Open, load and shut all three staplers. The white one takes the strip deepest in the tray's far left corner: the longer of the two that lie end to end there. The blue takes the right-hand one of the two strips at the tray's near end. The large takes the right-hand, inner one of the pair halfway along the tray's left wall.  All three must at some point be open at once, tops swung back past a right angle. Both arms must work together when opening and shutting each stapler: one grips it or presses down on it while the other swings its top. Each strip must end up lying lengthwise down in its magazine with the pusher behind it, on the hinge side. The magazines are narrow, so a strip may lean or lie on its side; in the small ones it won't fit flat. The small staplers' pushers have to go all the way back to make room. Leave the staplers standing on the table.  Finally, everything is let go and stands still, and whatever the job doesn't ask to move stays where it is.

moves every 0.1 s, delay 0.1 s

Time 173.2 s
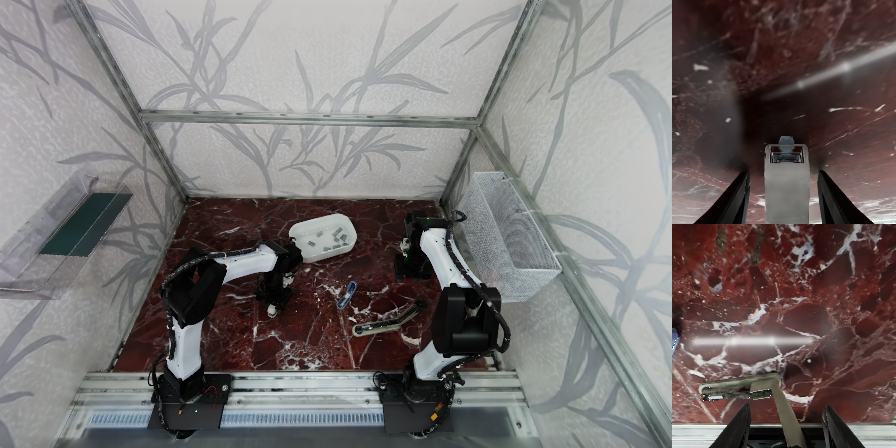C550 R557696349503600500600497500050 L451726337488596475590500457049

L500505499
L500505499
L500505499
L500505500
L500505500
L499505499
L499505499
L499505499
L500504499
L500504499
L499504499
L499504499
L499504499
L499504499
L499504499
L499504499
L500504499
L500503500
L500503500
L500503500
L500503499499500501495
L500503499499500501495
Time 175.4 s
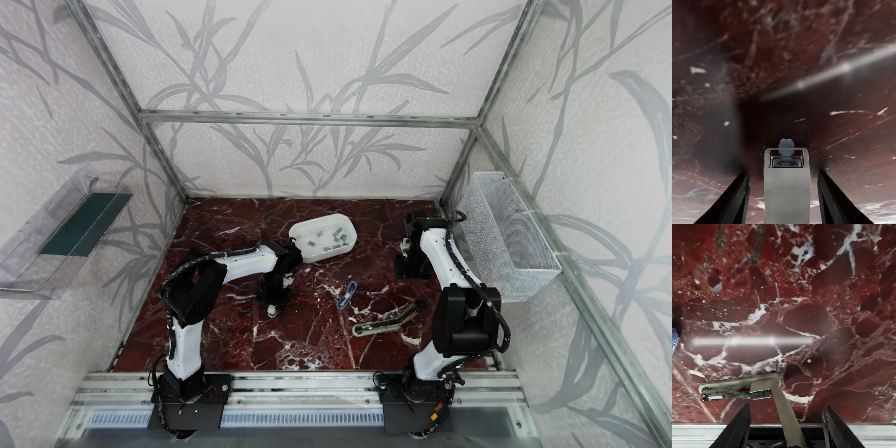C550 R557696349503600500600497500050 L451727337488596475590500457049

L499503500499500501492
L499503500499500501492
L499503500499500501492
L499502500500500501492
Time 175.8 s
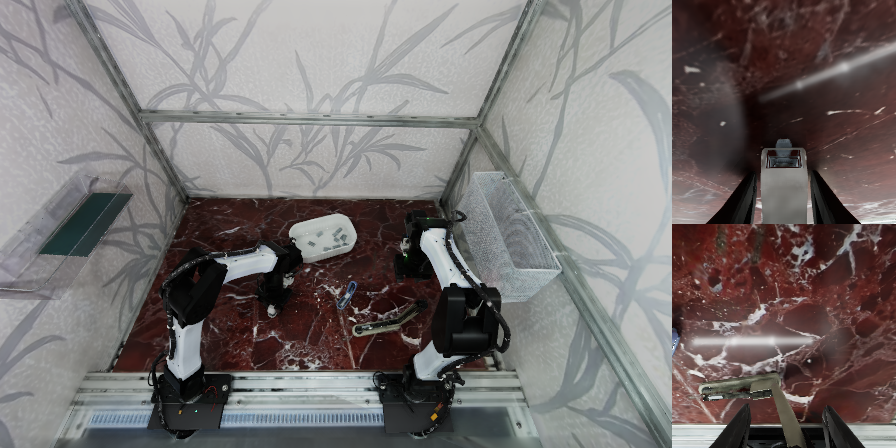C550 R557696349503600500600497500050 L452727336489596474591500457038

L498502501500500502492
L498502501500500502492
L498502501500500502492
L499502501500500501492
